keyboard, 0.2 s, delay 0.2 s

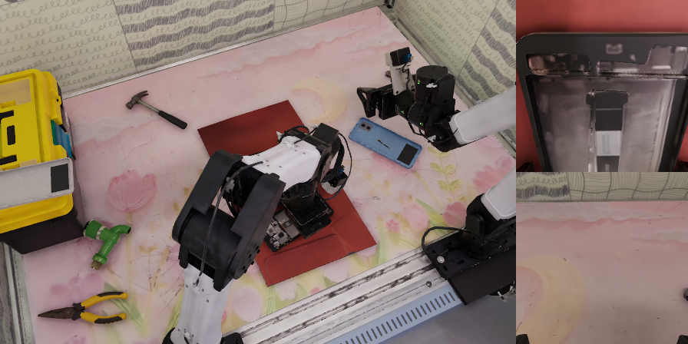R 285 742 685, -38 39 84, 92 2 40, 91. L 82 817 383, 0 100 -1, 56 -1 -83, 90. Camera 837, 0 86 52, 100 0 0

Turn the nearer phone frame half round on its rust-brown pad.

L> x8
